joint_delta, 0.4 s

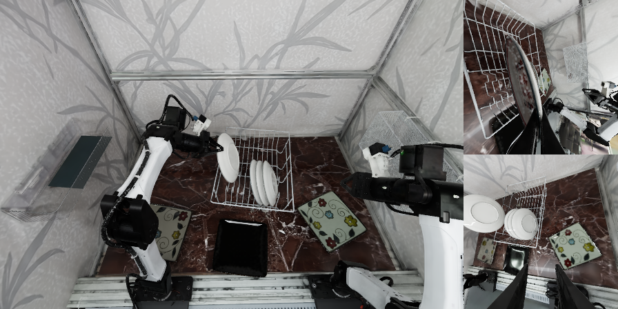R joints -10 59 90 -85 -20 3, 207 -282 350, 60 25 -76, 0 -95 -32, 40. L joints -9 102 102 -57 54 -19, 388 105 310, 19 -85 -49, -24 -52 82, 4. Camera -114 66 876, 64 -1 -77, -1 -100 0

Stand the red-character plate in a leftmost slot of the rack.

R500500500500500500501 L492512559410466550496
